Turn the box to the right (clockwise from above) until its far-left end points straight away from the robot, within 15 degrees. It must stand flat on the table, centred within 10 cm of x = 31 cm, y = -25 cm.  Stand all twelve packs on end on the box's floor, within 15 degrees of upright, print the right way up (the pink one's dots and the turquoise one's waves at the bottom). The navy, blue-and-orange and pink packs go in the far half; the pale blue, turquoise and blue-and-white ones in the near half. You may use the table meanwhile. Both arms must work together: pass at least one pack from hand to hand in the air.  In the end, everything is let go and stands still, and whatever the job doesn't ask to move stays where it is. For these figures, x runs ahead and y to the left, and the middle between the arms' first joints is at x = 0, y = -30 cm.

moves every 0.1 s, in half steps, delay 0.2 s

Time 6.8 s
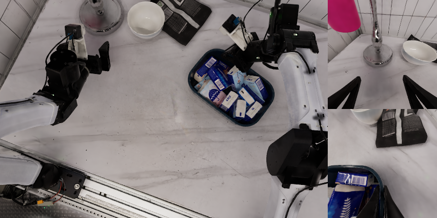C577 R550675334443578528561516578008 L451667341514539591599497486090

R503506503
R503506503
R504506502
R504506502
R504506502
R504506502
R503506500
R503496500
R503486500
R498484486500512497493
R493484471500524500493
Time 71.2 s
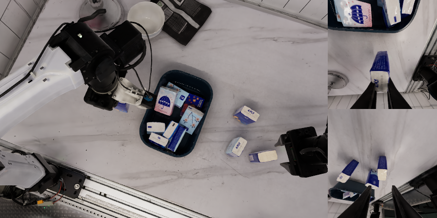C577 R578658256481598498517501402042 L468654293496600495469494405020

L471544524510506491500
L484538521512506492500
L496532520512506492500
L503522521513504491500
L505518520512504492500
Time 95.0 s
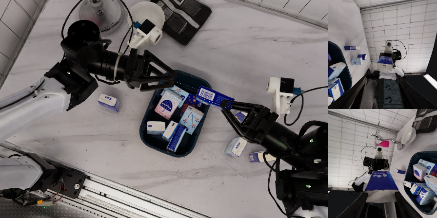C577 R535625281421516559524597506042 L510626295597505477503401490065

R519558426467502446500 L494506497
R519552426471502445500 L496504498
R519550426474502445500
R517546424474500445500
R520542427475500447500
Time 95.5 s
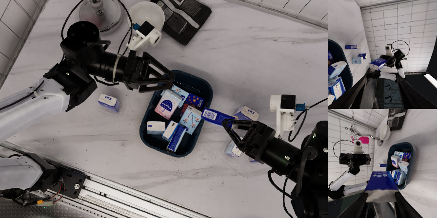C577 R539635270435551556554583488042 L509627295597506477503401490065

R525538430477502445500
R527536432478502447500
R527534432478504447500
R531534433480504445500
R532532435480506445500
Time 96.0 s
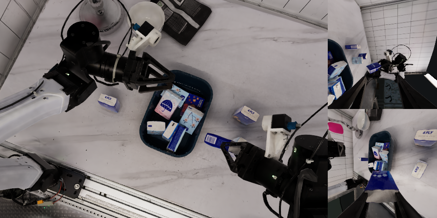C577 R542643258455577546577559477042 L509627295597505477503401490065

R537538436480508445500
R538544438480510445500
R541554438480512445500
R542566434480514445500
R542576439482516451500
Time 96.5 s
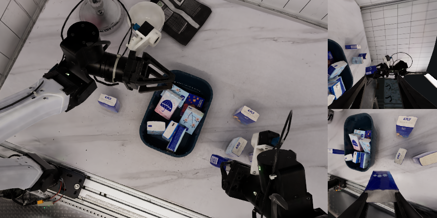C577 R544651247482592536592528474042 L509627295597505477503401490065

R540572452486516458500
R534556469491514470500
R526544484495512480500
R516538494500510489500
R511536498502508493500
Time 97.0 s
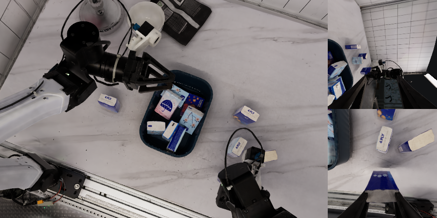C577 R549664238505596526595503469042 L509627295597505477503401490065

R506524497502504496500
R503520500
R503518500
R504522496
R504522496
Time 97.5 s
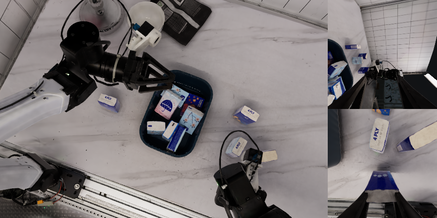C577 R550669238507596527595502468042 L509627295597505477503401490065

R504520496
R504520496
R504516496
R506510495
R506506495
